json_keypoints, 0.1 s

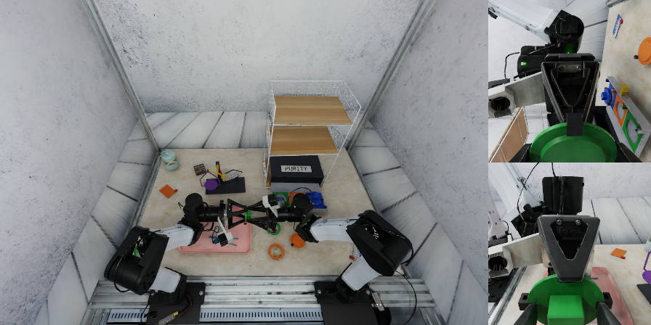R 220 33 194, 0 100 -1, 100 0 -3, 48. L 222 57 194, 0 -100 -1, -3 1 -100, 61. Camera -135 56 890, 66 0 -75, -1 -100 0
{"right": {"points": [219.8, -87.0, 195.0, 186.2, 33.1, 195.2, 254.0, 32.9, 193.1]}, "left": {"points": [221.0, 176.5, 194.7, 220.3, 56.8, 153.3, 222.8, 56.2, 234.3]}}

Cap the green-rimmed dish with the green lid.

{"right": {"points": [219.8, -86.9, 195.4, 189.1, 33.2, 195.1, 251.0, 33.0, 193.4]}, "left": {"points": [221.0, 176.5, 194.8, 220.4, 56.8, 156.5, 222.7, 56.2, 231.3]}}
